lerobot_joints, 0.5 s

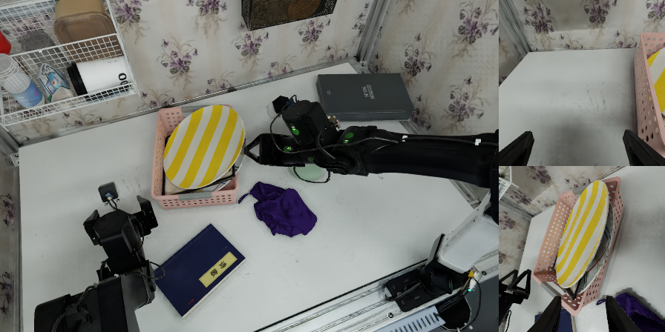R joints 34 96 64 -7 -2 46, 378 -21 161, 64 49 -59, 8 -81 -58, 44. L joints -2 90 22 45 -5 2, 389 316 89, 93 9 -37, 7 -100 -6, 88. Camera -50 161 779, 53 -20 -83, -36 -93 0
{"right_j1.pos": 34.0, "right_j2.pos": 95.7, "right_j3.pos": 63.9, "right_j4.pos": -6.5, "right_j5.pos": -1.8, "right_j6.pos": 45.9, "right_grip.pos": 50, "left_j1.pos": -1.7, "left_j2.pos": 90.2, "left_j3.pos": 22.3, "left_j4.pos": 45.1, "left_j5.pos": -5.1, "left_j6.pos": 1.5, "left_grip.pos": 100}

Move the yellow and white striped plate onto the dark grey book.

{"right_j1.pos": 33.1, "right_j2.pos": 100.9, "right_j3.pos": 67.2, "right_j4.pos": -4.5, "right_j5.pos": -3.4, "right_j6.pos": 64.8, "right_grip.pos": 40, "left_j1.pos": -1.7, "left_j2.pos": 90.2, "left_j3.pos": 22.3, "left_j4.pos": 45.1, "left_j5.pos": -5.1, "left_j6.pos": 1.5, "left_grip.pos": 100}
